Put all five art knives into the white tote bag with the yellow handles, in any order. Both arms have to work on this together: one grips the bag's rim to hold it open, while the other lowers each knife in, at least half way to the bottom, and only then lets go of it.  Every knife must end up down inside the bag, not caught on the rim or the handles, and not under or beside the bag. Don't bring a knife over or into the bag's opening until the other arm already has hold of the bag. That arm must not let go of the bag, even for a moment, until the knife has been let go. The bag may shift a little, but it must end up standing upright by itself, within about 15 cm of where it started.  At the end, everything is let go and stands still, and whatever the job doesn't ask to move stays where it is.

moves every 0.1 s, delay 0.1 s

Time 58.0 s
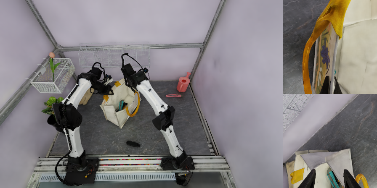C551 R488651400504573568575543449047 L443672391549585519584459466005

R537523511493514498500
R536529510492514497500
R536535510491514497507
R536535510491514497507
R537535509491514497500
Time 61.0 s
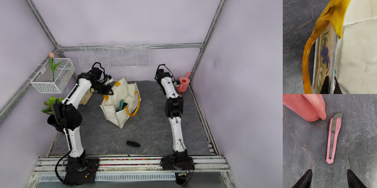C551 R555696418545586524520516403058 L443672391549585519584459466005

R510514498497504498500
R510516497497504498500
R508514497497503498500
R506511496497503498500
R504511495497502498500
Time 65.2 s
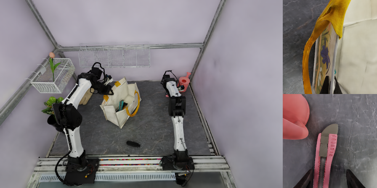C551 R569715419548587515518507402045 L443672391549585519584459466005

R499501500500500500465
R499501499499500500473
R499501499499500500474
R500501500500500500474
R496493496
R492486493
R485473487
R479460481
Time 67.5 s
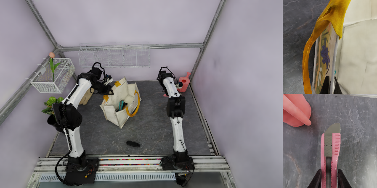C551 R560698412548587514517506402027 L443672391549585519584459466005

hold
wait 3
R500502500
R491492499501496501490
R482482498501493502490
R467464495503487503490
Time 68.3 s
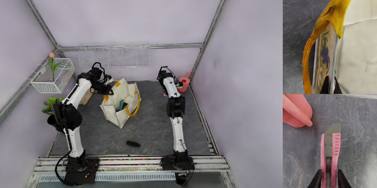C551 R560697412548587515518507402027 L443672391549585519584459466005

R453451493504482505490
R445442490505479506490
R443441487505477506490
R444446484504477506490
R445452482503476506490
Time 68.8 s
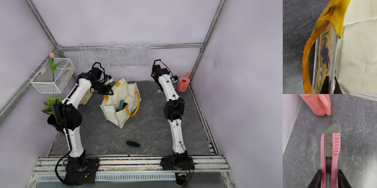C551 R543676409540586532537517409027 L443672391549585519584459466005

R441458481504476506490
R437462480505476506490
R441469482505479506490
R447477485504482505490
R453482488504484505490
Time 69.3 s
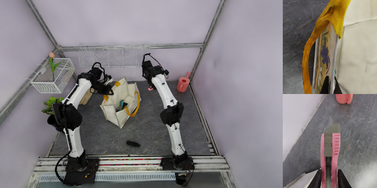C551 R521658401525584548559526424027 L443672391549585519584459466005

R468490493502488504490
R467488491503488504490
R463485490504487505490
R458483489505486505490
R452484487506485506490
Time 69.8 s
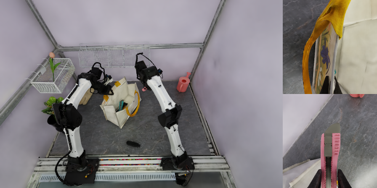C551 R510653396517583553568529433027 L443672391549585519584459466005

R451485488506485506490
R456487490506487506490
R455491490505487506490
R453495490504487506490
R455497490503488505490
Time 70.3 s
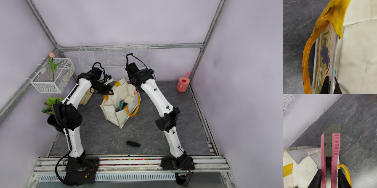C551 R495648390506580560576535446027 L443672391549585519584459466005

R453501488502488505490
R451504487502488505490
R454507490501489504490
R453516491499489504490
R453524493497489503490
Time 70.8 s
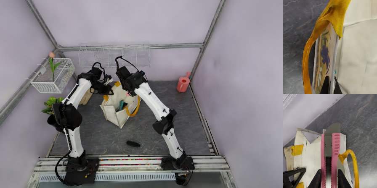C551 R481647383496578562582539457027 L443672391549585519584459466005

R456529496496491503490
R456541500493491502490
R457548502492492502490
R462546503492493502490
R464549505491493503490
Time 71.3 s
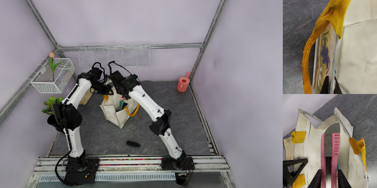C551 R470654381490581558585537462027 L443672391549585519584459466005

R465552506491494504490
R469550506492495503490
R471554506491495503490
R472556507491496504490
R476551506492496504490
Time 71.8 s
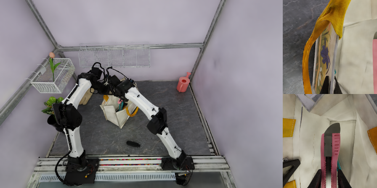C551 R463667382488585551586535462027 L443672391549585519584459466005

R477554507492497505490
R478556507492497506490
R480550507494498506490
R483549509494498506490
R485545510495499506490
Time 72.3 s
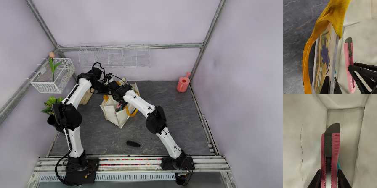C551 R459682382486589544586533462027 L443672391549585519584459466005

R486543510495499506490
R488542509495499505490
R489536506495499504490
R490533505496499503490
R491531504496499503490
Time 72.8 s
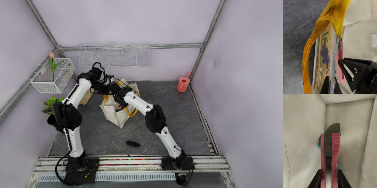C551 R458690384483589541585535460027 L443672391549585519584459466005

R492532504496498503490
R493533503495498502490
R494533503495499502490
R494533503495498502490
R494531502495498502490
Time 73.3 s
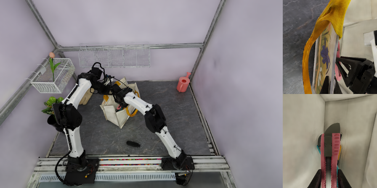C551 R457693385482590540584536459027 L443672391549585519584459466005

R494528502496498502520
R494526502496498502520
R494524501496498501517
R495524500496498501500
R495524500496498501500
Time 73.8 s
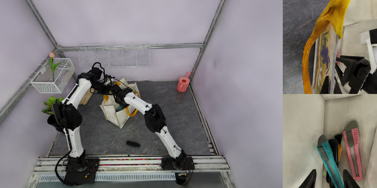C551 R457695385481590540584536459045 L443672391549585519584459466005

R495523500496498501500
R497521500496499500500
R498515499
R499506499
hold
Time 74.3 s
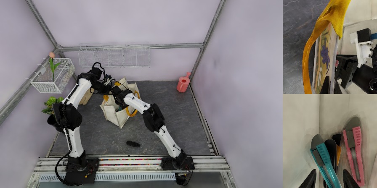C551 R456701385480591536584535458045 L443672391549585519584459466005

R499497500
R500497500
R500497500
R501497500
R500497500
R500497500
R501497500
R501497500
R500497500
R500497500
R501497500
R500497500
R500497500
R500497500
R500497500
R500497500
R500497500
R500497501
R500497501
R500497501
R500497501
R500488499502499500500
R500479498504499500500
R500463496506498499500
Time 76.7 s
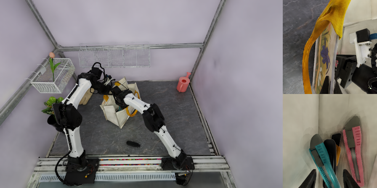C551 R456701385481591536584534459045 L443672391549585519584459466005

R501449496508498499500
R502441494508496498500
R505442491508495496500
R509446489507493494500
R512451487506491492500
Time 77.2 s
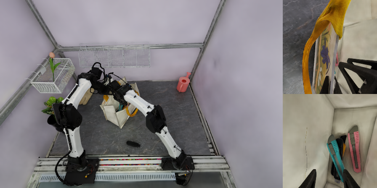C551 R456681385479587545586538465045 L443672391549585519584459466005

R509454480506487491500
R506454473506483490500
R503461463505479489500
R500465458504476489500
R500474454503475488500
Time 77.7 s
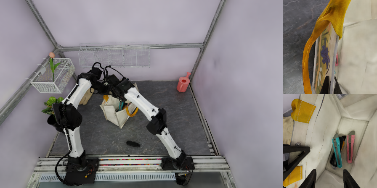C551 R458661378477584550593534485045 L443672391549585519584459466005

R498480455503475489500
R498490468501481491500
R499496467500481491500
R498499465500480490500
R498501470499483492500
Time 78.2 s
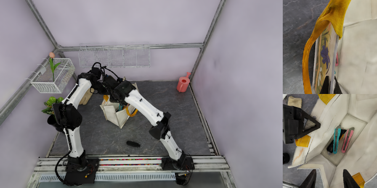C551 R458652364474584547596524512045 L443672391549585519584459466005

R498499464499481493500
R501502462498479492500
R504511456497476490500
R504515454496474490500
R506523456495474489506
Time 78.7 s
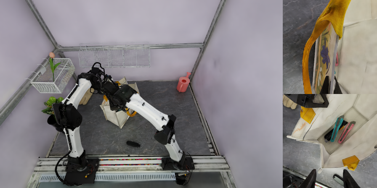C551 R461652349474588540593512535045 L443672391549585519584459466005

R505526461495475490506
R500521474496482494500
R500524475496482495500
R501527474495481495500
R501525476495483495500
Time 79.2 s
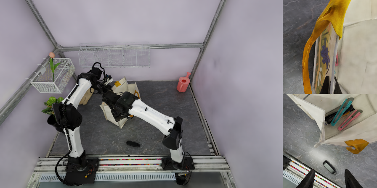C551 R466659337478593529582502557050 L443672391549585519584459466005

R501526475495482495507
R502529474495481495507
R503528476495484495500
R503530475494483495500
R503532475494482495500
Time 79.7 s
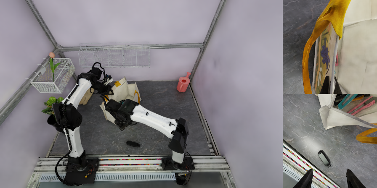C551 R471669329483596521569497572056 L443672391549585519584459466005

R503531477494483495500
R503533476493482495500
R503535476493482495500
R504533478493484495500
R504534477493483495500
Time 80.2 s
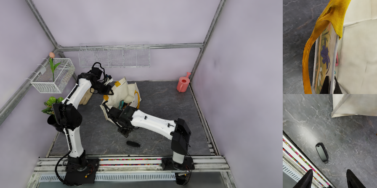C551 R475681322490599513553494585056 L443672391549585519584459466005

R503533479493484495500
R504534478493484495500
R502525483494488496500
R501523484494490497500
R501522486494491497500
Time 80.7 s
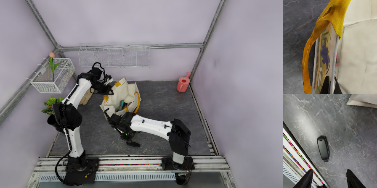C551 R478690317495600508537495593056 L443672391549585519584459466005

R503525484493492496500
R503524485493493495500
R503523486494494496500
R503523486494494495500
R504524486493495495500
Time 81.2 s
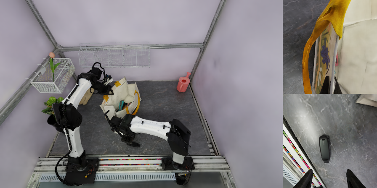C551 R478693315496600506529495595056 L443672391549585519584459466005

R503523486493495495500
R504523486493495495500
R504521487494496495500
R503518488494497496500
R502516489494499496500
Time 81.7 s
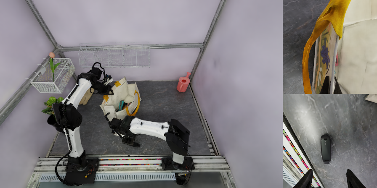C551 R479696314498600505525496597056 L443672391549585519584459466005

R502516490494499496500
R503516490494499496500
R503515490494499496500
R503512491495500497500
R501507493497500498500
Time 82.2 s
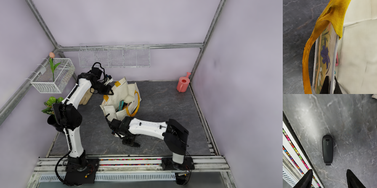C551 R479699313500600502524498597056 L443672391549585519584459466005

R500503496
hold
hold
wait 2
R503509501500500500500
R506518502500498500500
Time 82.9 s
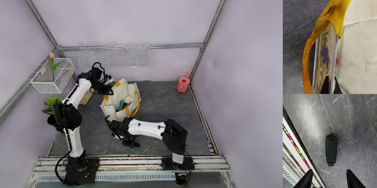C551 R479700311500600500523500597056 L443672391549585519584459466005

R506531502
R502537504
R497528504501498502500
R494521506502498503500
R491515507502499505500
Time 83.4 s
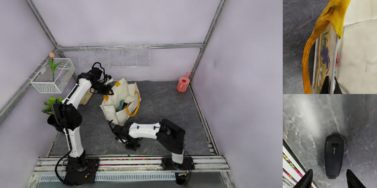C551 R483713310504600498522501598056 L443672391549585519584459466005

R493510506502499504500
R496506505
R496501504
R498499504
R499499503
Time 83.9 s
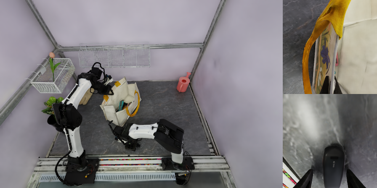C551 R481716310501600500521500598056 L443672391549585519584459466005

R500499503
R500499503500499500460
R501499503500500500460
R500499502500500500461
R500499501500500500472
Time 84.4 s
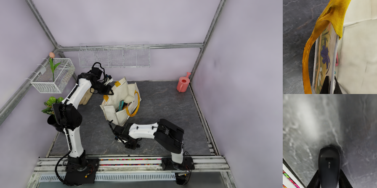C551 R481716311501600500521500598029 L443672391549585519584459466005

R500499500500500500472
R500499500500500500472
R500491500
R500482500
R499467500
R497453501
R498443501
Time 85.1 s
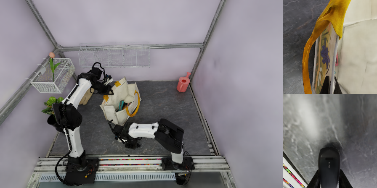C551 R481713311502600499520501598029 L443672391549585519584459466005

R501439500
R505457498
R508475497
R510489497
R506492498
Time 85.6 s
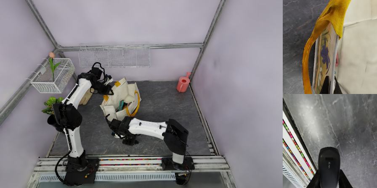C551 R480698312500600499520501598029 L443672391549585519584459466005

R503492499
R502492500
R500492501
R499493501
R498495501
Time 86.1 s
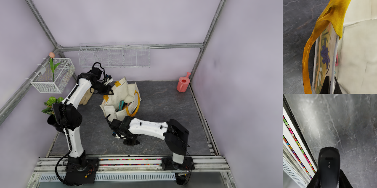C551 R481697311502600499520501598029 L443672391549585519584459466005

R498497501
R498498501
R499499500
hold
hold
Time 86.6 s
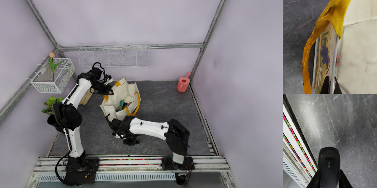C551 R481696311501600499520501598029 L443672391549585519584459466005

hold
R498492504500504502490
R496484509500508504490
R493471517500515508490
R493462523500521510490
R493457524499524511490
R493457522498526511490
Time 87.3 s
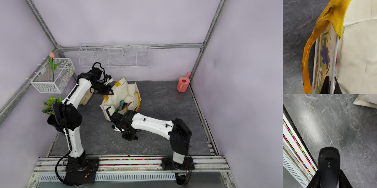C551 R478686318492600502534501594029 L443672391549585519584459466005

R493459520497526511490
R494460520496526511490
R493461521496526511490
R492462523496526511490
R490466525496526511490
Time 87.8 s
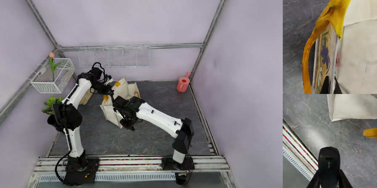C551 R476667328477597508561508579029 L443672391549585519584459466005

R489472527495526511490
R487480531493526510490
R485484534493525510490
R483487537493525511490
R482490538493525511490
